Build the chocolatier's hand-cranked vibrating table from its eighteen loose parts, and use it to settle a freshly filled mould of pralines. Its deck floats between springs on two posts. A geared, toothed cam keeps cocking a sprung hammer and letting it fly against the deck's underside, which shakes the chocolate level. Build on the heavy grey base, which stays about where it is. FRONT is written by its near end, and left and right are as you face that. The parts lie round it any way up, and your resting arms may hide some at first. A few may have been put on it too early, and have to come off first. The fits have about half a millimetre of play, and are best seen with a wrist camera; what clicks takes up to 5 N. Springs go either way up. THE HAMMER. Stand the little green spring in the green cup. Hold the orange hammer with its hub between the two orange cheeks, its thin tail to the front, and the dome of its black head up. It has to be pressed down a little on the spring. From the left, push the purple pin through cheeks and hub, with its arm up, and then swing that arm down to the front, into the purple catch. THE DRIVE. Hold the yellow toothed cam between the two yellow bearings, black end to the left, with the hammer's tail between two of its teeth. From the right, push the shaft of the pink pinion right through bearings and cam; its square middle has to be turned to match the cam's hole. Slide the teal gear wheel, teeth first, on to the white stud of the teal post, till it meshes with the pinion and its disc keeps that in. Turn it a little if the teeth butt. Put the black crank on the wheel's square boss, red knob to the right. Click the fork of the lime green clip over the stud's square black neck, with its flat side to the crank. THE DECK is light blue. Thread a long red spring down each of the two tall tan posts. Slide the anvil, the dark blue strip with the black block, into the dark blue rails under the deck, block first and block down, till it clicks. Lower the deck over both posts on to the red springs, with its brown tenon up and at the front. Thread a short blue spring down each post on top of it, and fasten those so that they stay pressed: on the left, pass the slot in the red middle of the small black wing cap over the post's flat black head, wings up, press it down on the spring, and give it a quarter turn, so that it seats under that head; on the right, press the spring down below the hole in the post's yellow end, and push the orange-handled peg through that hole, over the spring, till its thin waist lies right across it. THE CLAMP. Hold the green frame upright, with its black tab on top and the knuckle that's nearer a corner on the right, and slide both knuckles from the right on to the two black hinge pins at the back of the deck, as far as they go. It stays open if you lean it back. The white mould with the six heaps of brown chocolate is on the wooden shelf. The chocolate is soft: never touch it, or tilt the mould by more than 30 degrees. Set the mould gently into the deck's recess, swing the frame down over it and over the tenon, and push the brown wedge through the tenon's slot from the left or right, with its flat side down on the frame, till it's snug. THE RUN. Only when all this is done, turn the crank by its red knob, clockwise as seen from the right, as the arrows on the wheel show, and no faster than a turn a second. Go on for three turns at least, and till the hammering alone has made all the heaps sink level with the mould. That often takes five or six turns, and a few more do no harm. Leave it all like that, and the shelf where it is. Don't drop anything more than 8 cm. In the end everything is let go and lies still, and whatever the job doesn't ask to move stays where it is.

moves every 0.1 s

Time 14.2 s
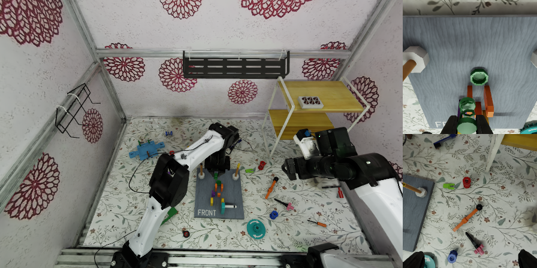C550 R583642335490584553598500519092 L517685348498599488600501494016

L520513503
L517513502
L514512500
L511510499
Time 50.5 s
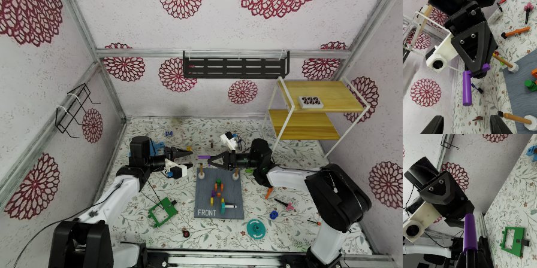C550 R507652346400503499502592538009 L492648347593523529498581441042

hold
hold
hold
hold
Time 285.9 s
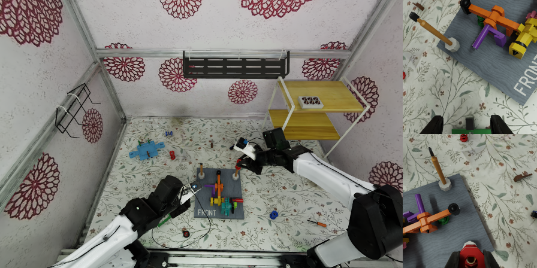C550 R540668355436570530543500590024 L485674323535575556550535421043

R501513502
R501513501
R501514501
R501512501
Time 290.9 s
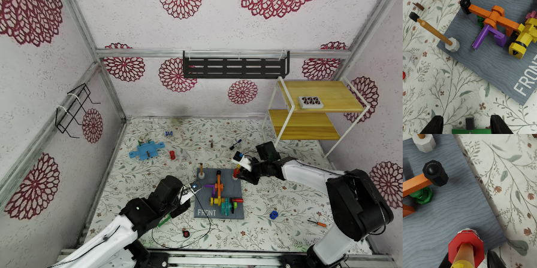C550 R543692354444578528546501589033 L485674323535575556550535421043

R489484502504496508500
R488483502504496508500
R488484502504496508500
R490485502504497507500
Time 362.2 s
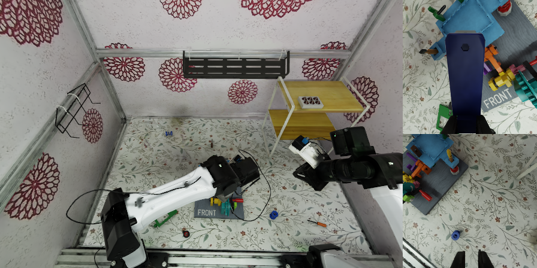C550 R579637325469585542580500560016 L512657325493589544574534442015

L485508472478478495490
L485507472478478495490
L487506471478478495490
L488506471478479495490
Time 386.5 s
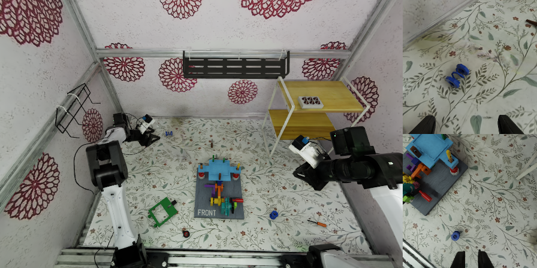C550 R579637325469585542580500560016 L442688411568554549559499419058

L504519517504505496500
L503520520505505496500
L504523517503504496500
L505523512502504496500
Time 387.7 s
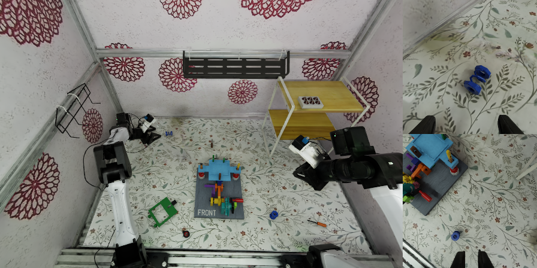C550 R579637325469585542580500560016 L440695419569552550558502419058

L506514502501504496500
L506512503502504497500
L506512502502504497500
L506513502502504497500
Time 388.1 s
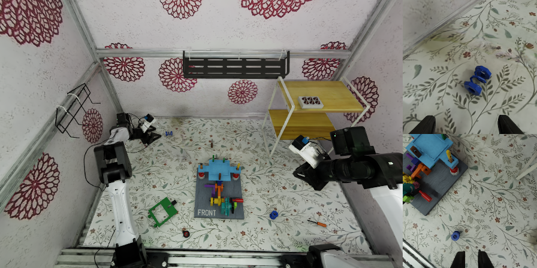C550 R579637325469585542580500560016 L441695420570552550557502418058

L506512501501503497500
L504507501501502498500
L502500502
L500495503503501500500
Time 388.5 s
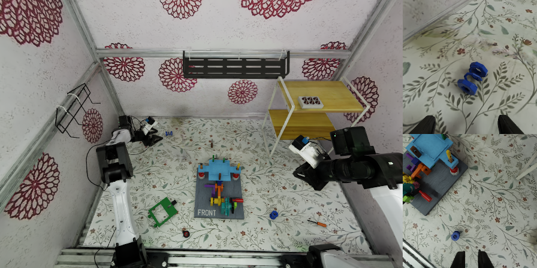C550 R579637325469585542580500560016 L442699419572550548555500417058

L499496503
L499498502
hold
L499502499
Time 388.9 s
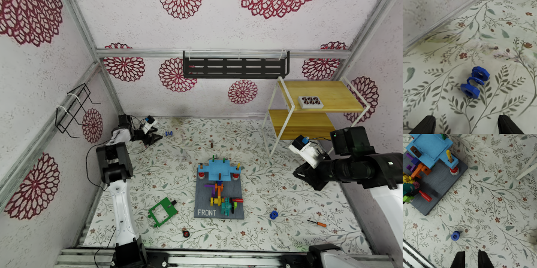C550 R579637325469585542580500560016 L442697420572549549555502416058

L499502499
L499502499
L499502499
L499502499
L499502499
L499502499
L500502499
L500502499
L500502499
L500502499
L500502499
L506506504
L511510508500500501500
L510509508
L512506511
L510501513
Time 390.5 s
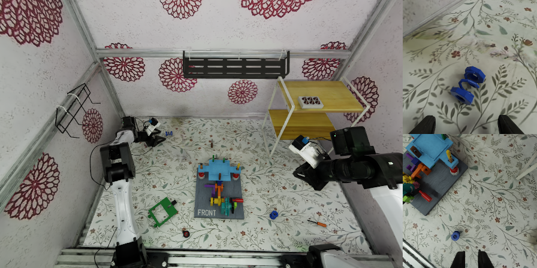C550 R579637325469585542580500560016 L446702421574549546553500415058

L507499514502499502500
L506500513502499502500
L504501511
L505503508
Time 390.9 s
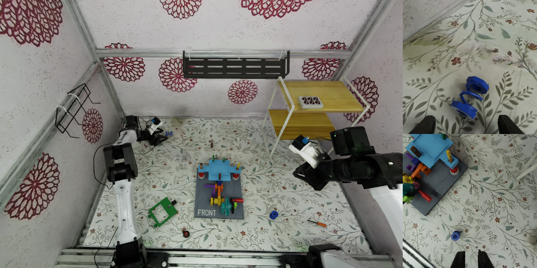C550 R579637325469585542580500560016 L449703423574549546552501415058

L505502508
L506501509500498501500
L504500508
L502500507
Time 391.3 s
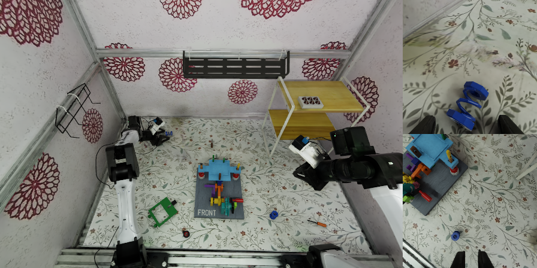C550 R579637325469585542580500560016 L451704423574549546552500415058

L499498506
L498497506
L498497506
L498497506
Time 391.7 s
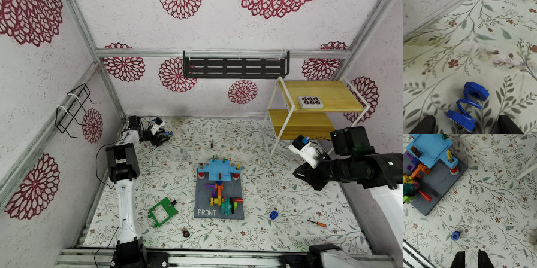C550 R579637325469585542580500560016 L451704424574549546553500415058

L498497505
L499498504
L500499502
hold
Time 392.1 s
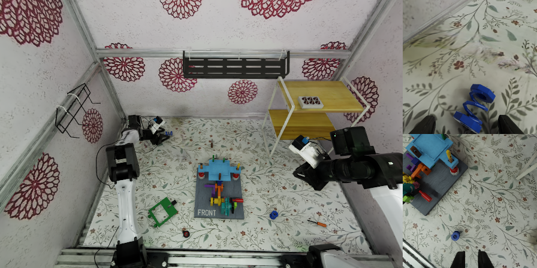C550 R579637325469585542580500560016 L451703425573550547554502416058

hold
hold
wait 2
L500500500500500500460
L500500500500500500460
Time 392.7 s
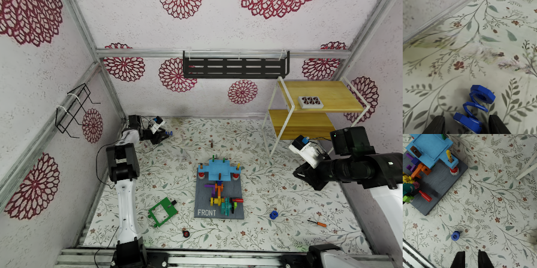C550 R579637325469585542580500560016 L451703425573550547554502416032

L500500500500500500460
L500501500500500500477
L500500500500500500477
L500500500500500500477
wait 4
L500494500
L500487500501500500490
L504479496503500501490
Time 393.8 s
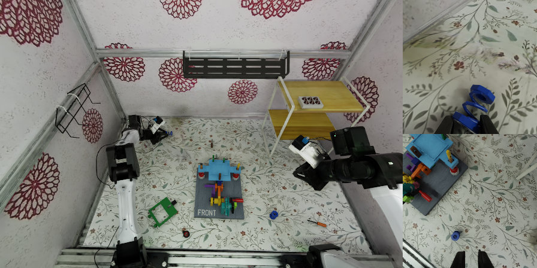C550 R579637325469585542580500560016 L451703425573550548554502416023

L508472492505500502490
L516471480505500502490
L523470472505500502490
L522470475506500502490
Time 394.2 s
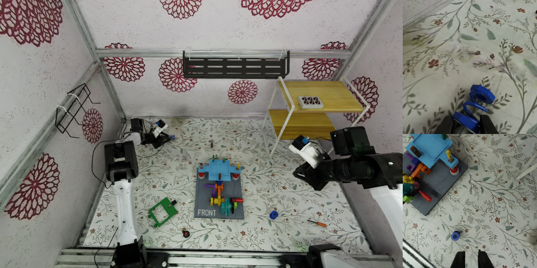C550 R579637325469585542580500560016 L456703416573551546553499415023

L521469478508500502490
L520471478509499502490
L521473473508499502490
L522473472508499501490
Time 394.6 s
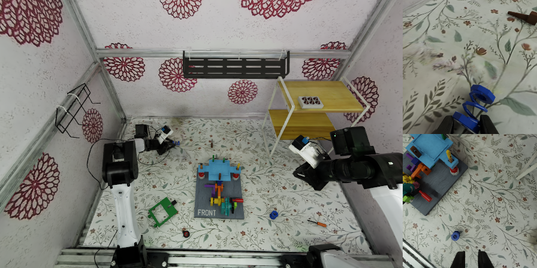C550 R579637325469585542580500560016 L464702405573552545553500415023

L523473473508499501490
L521474474508499501490
L521476473507499501490
L521477474506499501490
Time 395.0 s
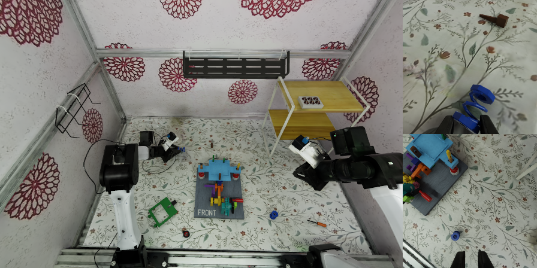C550 R579637325469585542580500560016 L472701393573552545552501415017

L515478481505499500490
L513480484505499500490
L510482485505498500495
L507484487504498500495
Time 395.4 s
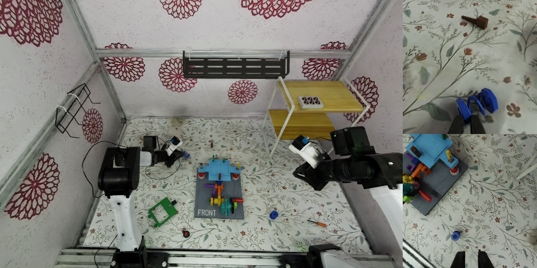C550 R579637325469585542580500560016 L476701386573552545552500415006

L507485490505499500495
L506486494505499500495
L503486495505499500495
L502489497504500500495
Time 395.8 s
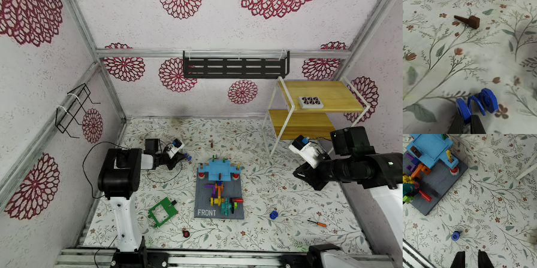C550 R579637325469585542580500560016 L478701384573551545552500415006

L500492498504500500495
L500493498504500500495
L500496497
L500500497
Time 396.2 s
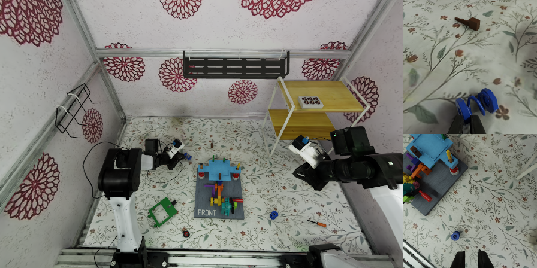C550 R579637325469585542580500560016 L478701385573550546552502415006

L500501497
L500503496500500500495
L500506494
L500506494
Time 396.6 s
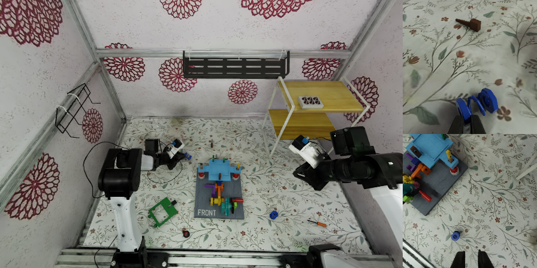C550 R579637325469585542580500560016 L478701385573550547552503415006

L500504494
L500503494
L500503494
L500503494
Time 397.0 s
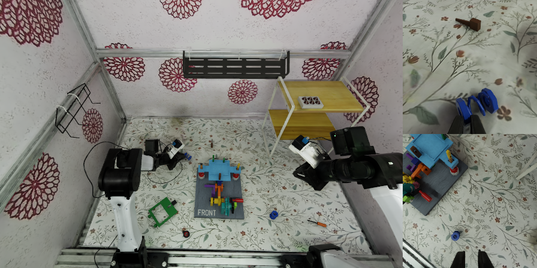C550 R579637325469585542580500560016 L478701385573549547552504415006

L500503494
L500503494
L500503494497500500495
L500503495497500500495
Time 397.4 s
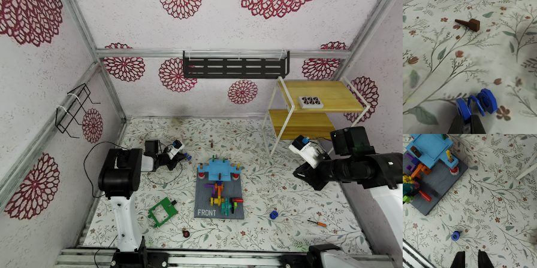C550 R579637325469585542580500560016 L479701384574549547552504415006

L500503496497500500495
L500503496497500500495
L499503496497500501495
L499503496
L499503497
L499502498
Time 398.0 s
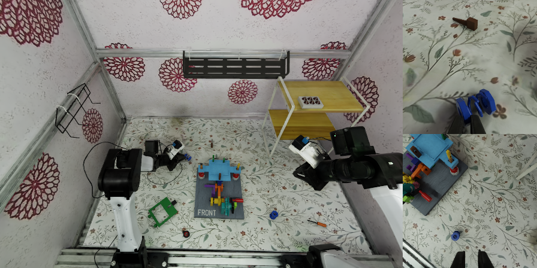C550 R579637325469585542580500560016 L479701384574549546552502415006

L499502499
L499502500
L499502500
L499502501
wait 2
L499504501
L499507500
L499509500
L498512500
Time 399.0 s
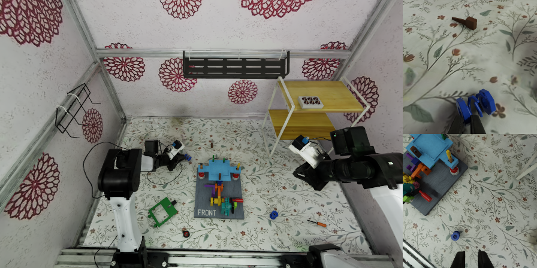C550 R579637325469585542580500560016 L479701383574550546552502414006

L498512500
L498512500
L499512500
L499512500
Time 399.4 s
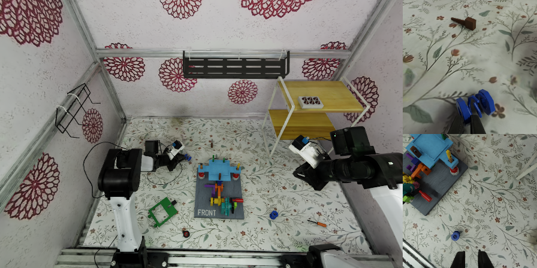C550 R579637325469585542580500560016 L479701383574549546551503414006

L498512500
L500500500500500500495
hold
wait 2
L500500500500500500514
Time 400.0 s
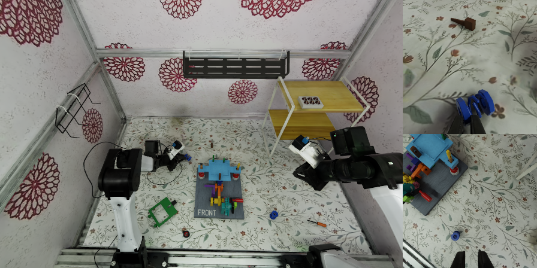C550 R579637325469585542580500560016 L479701383574549546551503414007

L500499501500500500514
L500498501500500500511
L502490507504501498500
L503487509506501498500
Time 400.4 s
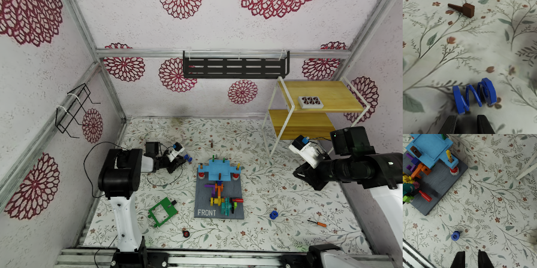C550 R579637325469585542580500560016 L478704381572553544552499415018

L500500500500500500500
hold
hold
hold
L502500496497506498526
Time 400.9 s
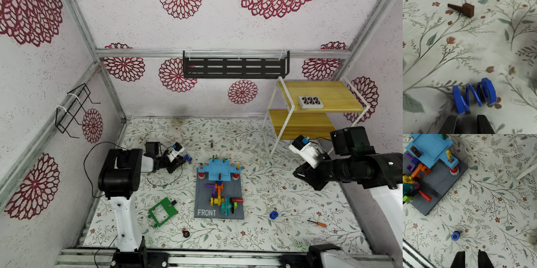C550 R579637325469585542580500560016 L478704381573553543551499414024

L503500493494513496526
L502498497495519496514
L501498500497523496500
L501497498498525496500
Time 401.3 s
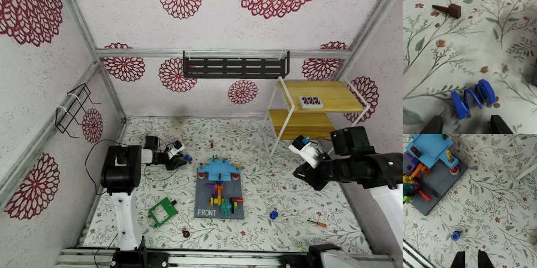C550 R579637325469585542580500560016 L479704382578554531539496408043

L502496495499527496500
L503496492499527496500
L503495491499528496500
L504494488498528496500
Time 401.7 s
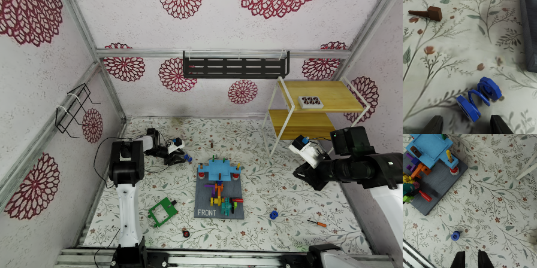C550 R579637325469585542580500560016 L478704385583555507511497401043

L504493487497529496500
L504492485496529496500
L503490484496529496500
L503491481496519497500
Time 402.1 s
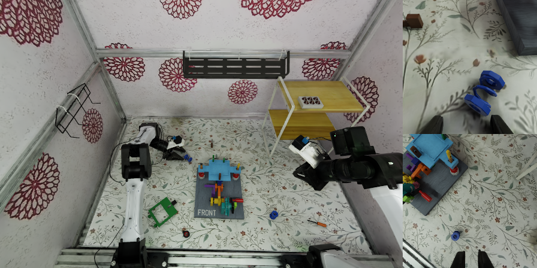C550 R579637325469585542580500560016 L478704388583554487484500401043

L504491478495511497500
L504491479492506498500
L504491487494503498500
L504492493496501497500
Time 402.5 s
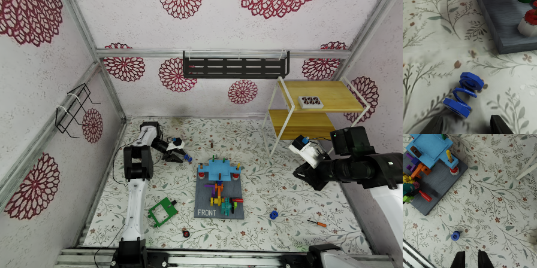C550 R579637325469585542580500560016 L478704383581554479476497403043

L504491496497500497500
L504492496497500497500
L503492496496499497500
L503493495495499497500
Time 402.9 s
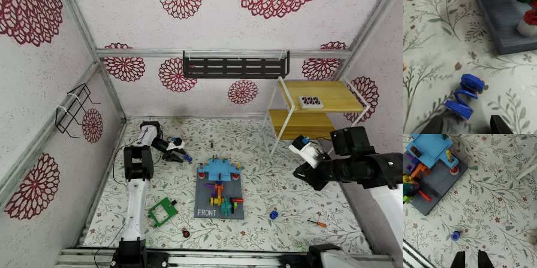C550 R579637325469585542580500560016 L478704384581554479475499403043

L503494495495499498500
L502495494494499498500
L502495494494499498500
L501495493494499499500
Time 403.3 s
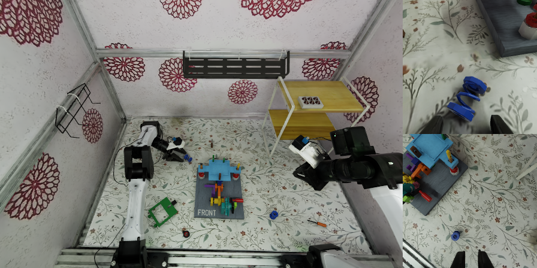C550 R579637325469585542580500560016 L479703384582553480476500403043

L501496493494499499500
L500496492494500500500
L500497492494500500500
L500497492494500500500
L500497492494500500500
L500497492494500500500
L500497492494500500500
L500497492494500500500
L500497492494500500500
L500497492494500500500
L500497492495500500500
L500497492495500500500
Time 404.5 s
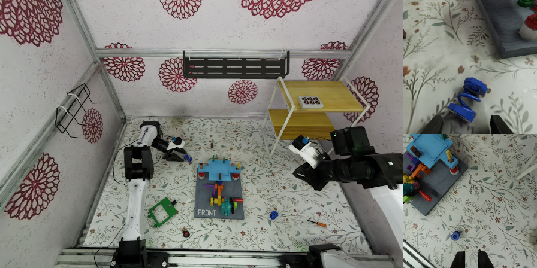C550 R579637325469585542580500560016 L479703384583552480476499403043

L500497492495500500500
L500496494496500500500
L500495494496500500500
L500495494496500500500
L497490499499497500500
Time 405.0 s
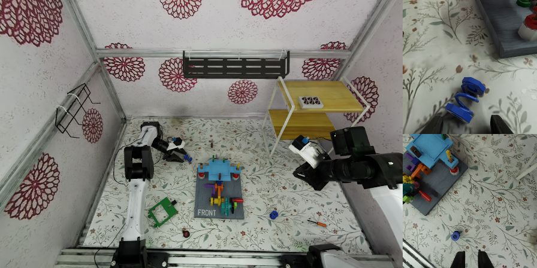C550 R579637325469585542580500560016 L479704383583552479477497403043

L493485504502493499500
L492474508504488500500
L489467517509484502500
L491465529515481504500
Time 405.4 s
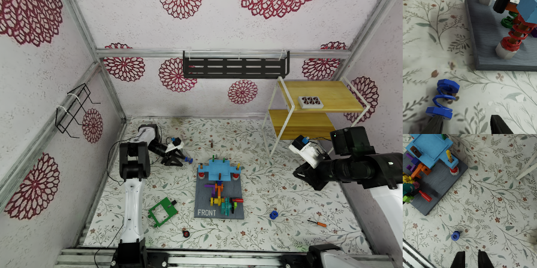C550 R579637325469585542580500560016 L478698375584549477487478403044

L493469538519478506500
L497475540518477508500
L499479542516475508500
L499479546516474509500
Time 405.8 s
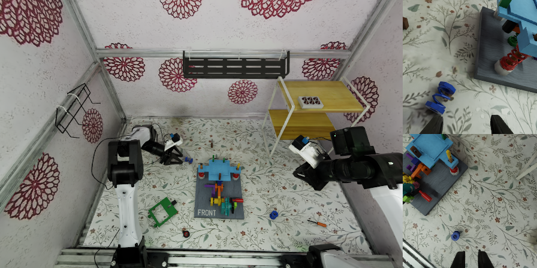C550 R579637325469585542580500560016 L477691373584554492510471405044

L499477547516474510500
L499475547515473511500
L499472547515473511500
L498470546514472511500
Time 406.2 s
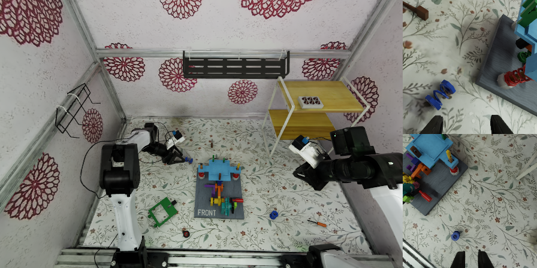C550 R579637325469585542580500560016 L479688373579562503531465412044

L497469545514471510500
L497470545514471510500
L496471545514471510500
L497474546515471510500
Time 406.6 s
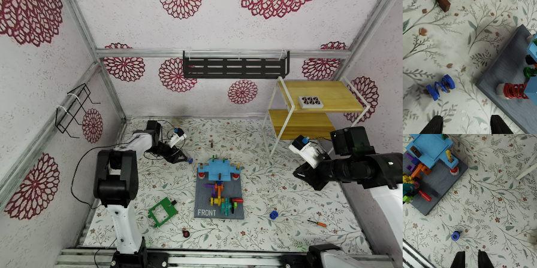C550 R579637325469585542580500560016 L480685372567572515558461429044

L496476546515470510500
L496477545515470509500
L496475546515470509500
L497474545515470509500
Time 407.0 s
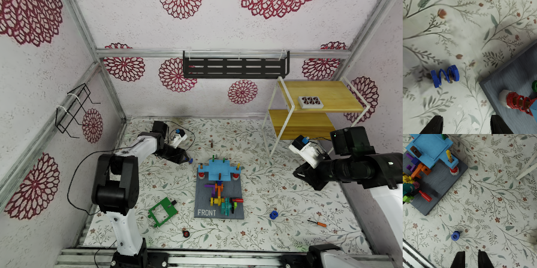C550 R579637325469585542580500560016 L481686371553582520578462449044

L497473544515470509500
L498473543515470508500
L498472543515470508500
L498472542515470508500
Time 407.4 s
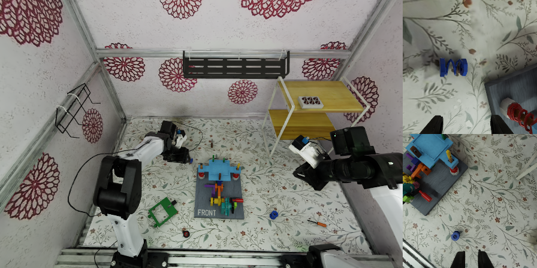C550 R579637325469585542580500560016 L481687370539589523590468470044

L498470543515471507500
L500466546516471507500
L501464549517471506500
L503470548517471506500
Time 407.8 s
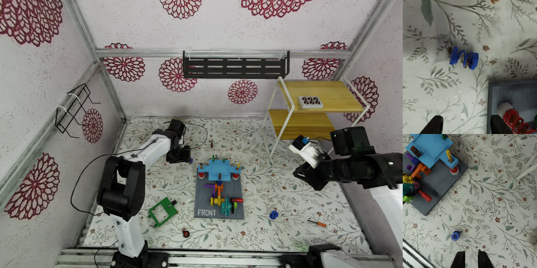C550 R579637325469585542580500560016 L482685368521595522598479497044

L504478545515471506500
L504488543513470506500
L504495543512470506500
L505498542512470506500
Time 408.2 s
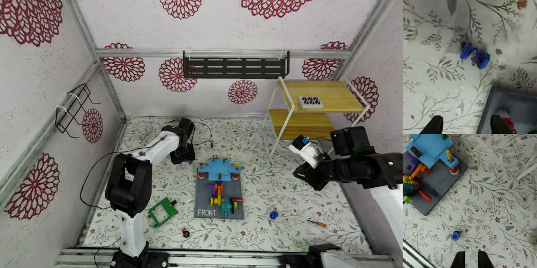C550 R579637325469585542580500560016 L482686367505598518597491522044

L506498542512471506500
L507499541512471506500
L507500540512472506500
L507502539512472506500
